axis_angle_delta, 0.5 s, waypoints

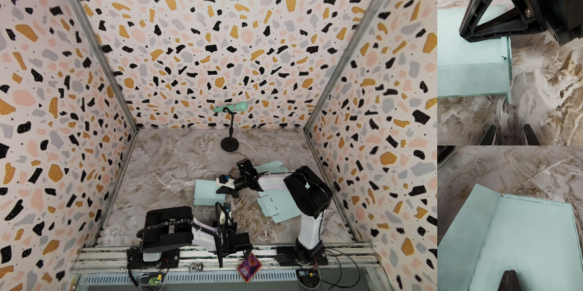R 266 37 54, -11 87 -48, 99 14 2, 0. L 164 13 22, 84 -6 -53, -9 -100 -4, 23. Camera -129 63 868, 65 -3 -76, -2 -100 2

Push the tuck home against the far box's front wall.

right position: -0.2 0.1 -0.2; rotation: -0.86 0.50 0.11 0.7
left position: 0.5 3.0 5.5; rotation: -0.64 0.74 0.21 6.7; gripper: 0.0
